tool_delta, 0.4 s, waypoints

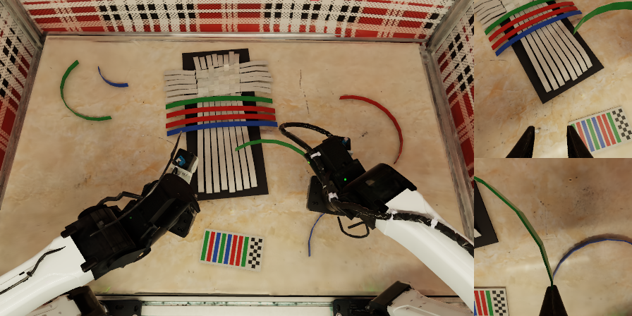R 191 740 234, -1 96 29, 99 5 -16, 1. L -99 698 222, 26 78 57, 91 1 -42, 31. Camera 859, 1 92 40, 100 -1 0

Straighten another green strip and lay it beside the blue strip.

R493459493517503463499 L500500500499499499500
